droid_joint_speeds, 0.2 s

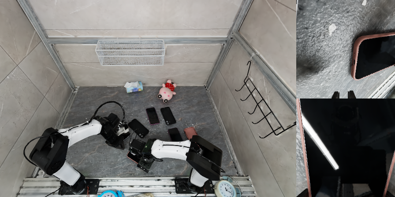R joints 65 94 51 -43 2 4, 123 -56 18, 6 6 -100, 87 -49 2, 74. L joints -30 94 55 -50 30 -3, 194 97 50, -24 -43 -87, -40 -77 49, 11. Camera -117 -57 888, 64 -1 -77, -1 -100 0

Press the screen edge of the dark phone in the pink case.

[0.05, 0.13, 0.15, -0.04, -0.02, 0.04, 0.25, 0.11, -0.05, -0.05, -0.06, 0.00, 0.11, 0.88]
